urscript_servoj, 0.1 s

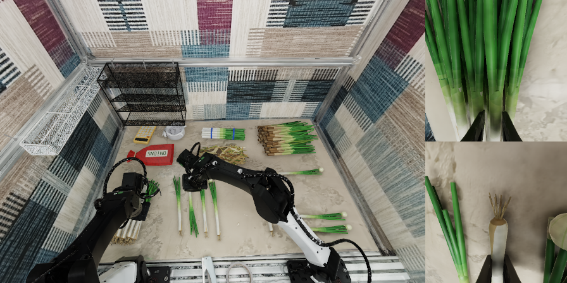R joints 52 143 123 -53 -10 47, 318 147 16, 2 34 -94, 11 -94 -33, 13. L joints 3 69 36 -44 -13 13, 216 353 49, 19 24 -95, -14 -95 -27, 21. Camera -45 51 798, 63 -1 -78, -4 -100 -1
servoj([0.9125, 2.4975, 2.1450, -0.9197, -0.1771, 0.8195]) # right
rq_move(220) # right
servoj([0.0467, 1.2021, 0.6257, -0.7619, -0.2322, 0.2351]) # left
rq_move(198) # left

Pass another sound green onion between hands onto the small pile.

servoj([0.9082, 2.4577, 2.1685, -0.9925, -0.1817, 0.8111]) # right
rq_move(227) # right
servoj([0.0319, 1.1800, 0.6725, -0.8359, -0.2362, 0.2202]) # left
rq_move(197) # left
